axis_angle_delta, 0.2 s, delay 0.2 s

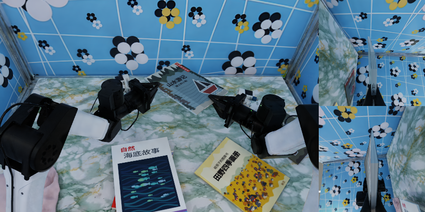R 446 -165 166, 68 74 -1, -10 8 -99, 4. L 501 14 172, 71 -71 -4, 4 -2 100, 4. Camera -101 12 716, 68 -1 -73, -1 -100 0

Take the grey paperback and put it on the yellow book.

right position: 0.4 0.2 -0.1; rotation: -0.15 0.98 0.16 0.4; gripper: 0.0
left position: 0.0 0.0 0.3; rotation: -0.43 -0.71 -0.55 0.4; gripper: 0.0
